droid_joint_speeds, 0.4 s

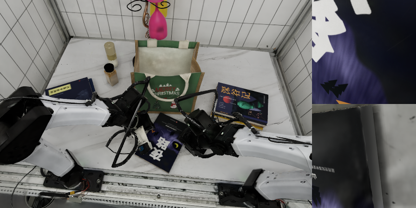R joints 52 74 29 -14 -2 86, 169 -76 23, 28 41 -87, -46 -73 -50, 41. L joints -42 85 37 -14 13 112, 208 65 23, 18 -47 -87, -32 80 -50, 40. Camera -137 5 742, 54 5 -84, 9 -100 1

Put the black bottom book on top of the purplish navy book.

[0.04, 0.08, 0.08, 0.16, -0.03, 0.02, 0.56, -0.10, 0.03, 0.02, 0.13, 0.07, -0.05, 0.56]
